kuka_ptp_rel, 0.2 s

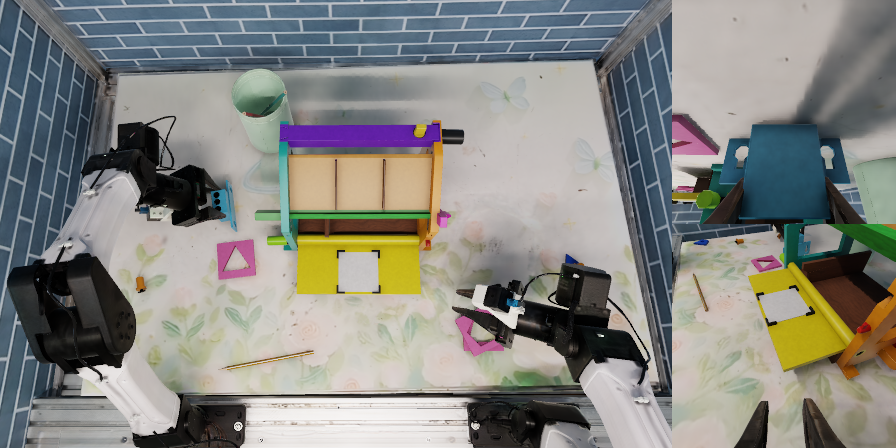R joints -7 65 26 -31 -60 -66, 213 -187 113, 30 83 -47, 94 -34 0, 24. L joints 8 124 92 -56 30 -93, 420 274 52, 9 -50 -86, 99 17 0, 50. Camera 154 18 868, 26 2 -97, -1 -100 -2

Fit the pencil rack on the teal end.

L: PTP_REL {A1 -0.26, A2 -1.49, A3 1.76, A4 -3.12, A5 0.26, A6 -0.17}
L: GRIP(7.8)
